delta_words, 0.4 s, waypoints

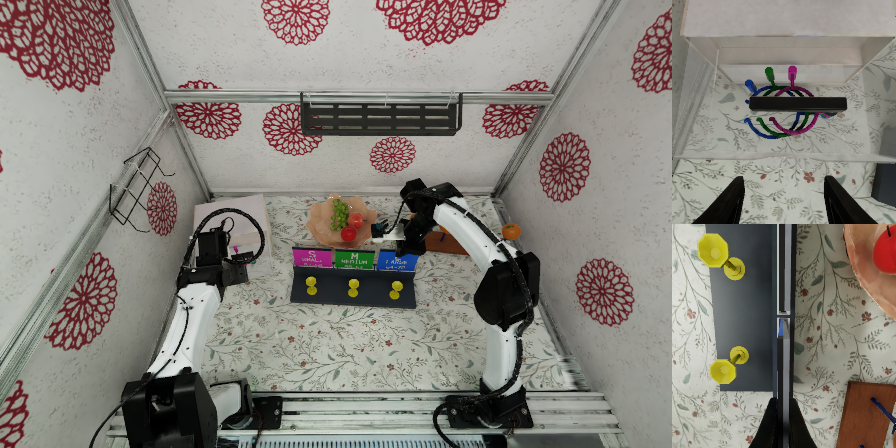R 187 743 497, -26 97 1, 5 0 100, 6. L -289 735 428, -17 81 56, 97 2 26, 57. Camera 894, 0 78 63, 100 0 0

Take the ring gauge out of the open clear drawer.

R right 0 close 6 L left 2 up 10 away 21 tipnear 4 tipright 2 close 16
